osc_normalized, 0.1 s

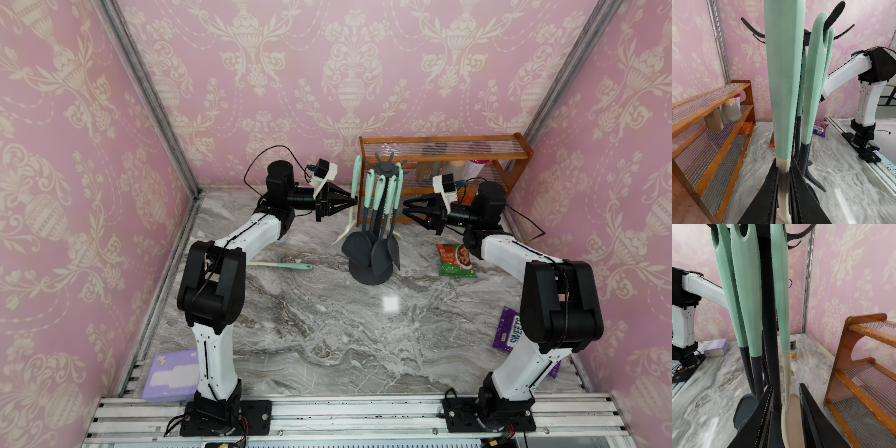R 415 -133 268, 22 98 -1, 97 -22 -2, 27. L 424 7 288, -4 -100 0, -100 4 3, 11. Camera -121 60 857, 63 -1 -77, -1 -100 1

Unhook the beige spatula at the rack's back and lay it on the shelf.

[0.008, 0.027, -0.002, 0.000, 0.002, -0.006, 0.44, 0.000, 0.000, 0.000, 0.000, 0.000, 0.000, 1.00]
